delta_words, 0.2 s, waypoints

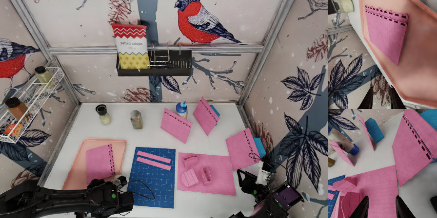R 340 759 294, -18 44 88, 88 47 -6, 41. L -316 768 255, -53 54 65, 17 82 -55, 26. Camera 875, -1 74 67, 100 2 0

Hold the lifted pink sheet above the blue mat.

R right 19 up 9 near 4 tipaway 4 cw 3 tipleft 4 open 1 L tipaway 0 open 1
